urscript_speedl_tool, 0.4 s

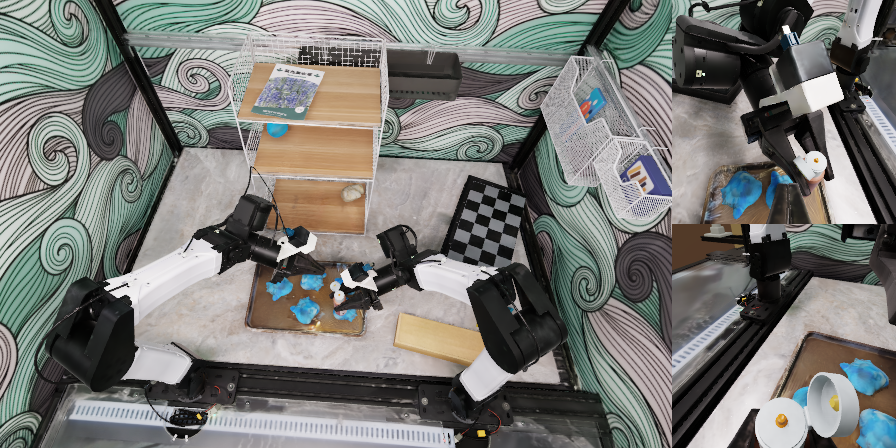R 8 768 308, -90 28 -32, -33 1 94, 27. L -31 695 349, 92 35 -18, -18 -3 -98, 0. Camera 894, 1 83 56, 100 -1 0

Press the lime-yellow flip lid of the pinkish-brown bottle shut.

speedl(in_tool([0.002, 0.000, 0.000, 0.01, 0.00, -0.02]), a=5) # right
rq_move(255) # right
speedl(in_tool([0.000, 0.001, 0.027, 0.00, 0.00, 0.00]), a=5) # left
rq_move(255) # left
